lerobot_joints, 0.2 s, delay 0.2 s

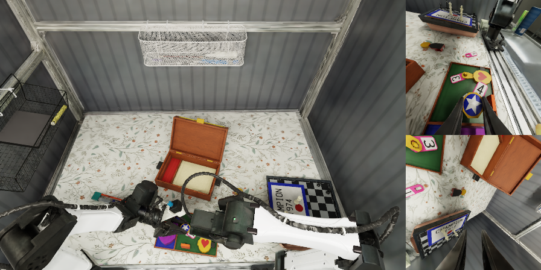R joints 74 72 61 -77 48 -26, 169 -149 197, 72 -17 -68, 70 26 67, 27. L joints -39 87 25 14 51 28, 145 15 62, -17 -87 -47, -98 9 19, 33. Camera -122 -49 882, 63 -1 -77, -2 -100 0
{"right_j1.pos": 74.4, "right_j2.pos": 71.7, "right_j3.pos": 60.6, "right_j4.pos": -77.3, "right_j5.pos": 47.8, "right_j6.pos": -26.5, "right_grip.pos": 28, "left_j1.pos": -39.3, "left_j2.pos": 87.0, "left_j3.pos": 25.0, "left_j4.pos": 14.5, "left_j5.pos": 50.9, "left_j6.pos": 28.3, "left_grip.pos": 34}

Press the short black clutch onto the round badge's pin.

{"right_j1.pos": 74.4, "right_j2.pos": 71.7, "right_j3.pos": 60.6, "right_j4.pos": -77.3, "right_j5.pos": 47.8, "right_j6.pos": -26.5, "right_grip.pos": 27, "left_j1.pos": -40.1, "left_j2.pos": 88.5, "left_j3.pos": 22.7, "left_j4.pos": 24.4, "left_j5.pos": 50.0, "left_j6.pos": 33.9, "left_grip.pos": 0}
